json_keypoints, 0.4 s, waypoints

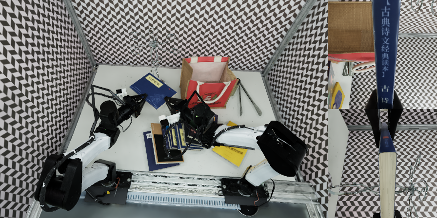R 295 57 236, 64 77 -1, 0 1 100, 9. L 309 159 235, 75 -66 0, 0 0 100, 9. Camera -170 45 867, 55 3 -83, 6 -100 0
{"right": {"points": [218.5, -35.3, 236.9, 295.4, 56.7, 221.7, 295.4, 56.9, 250.7]}, "left": {"points": [218.8, 237.8, 235.5, 309.3, 159.0, 249.9, 309.2, 158.9, 220.7]}}

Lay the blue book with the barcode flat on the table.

{"right": {"points": [207.6, -51.3, 227.1, 284.4, 40.7, 193.2, 284.6, 41.0, 259.5]}, "left": {"points": [219.7, 236.9, 234.2, 311.3, 159.3, 244.0, 311.2, 159.2, 224.0]}}
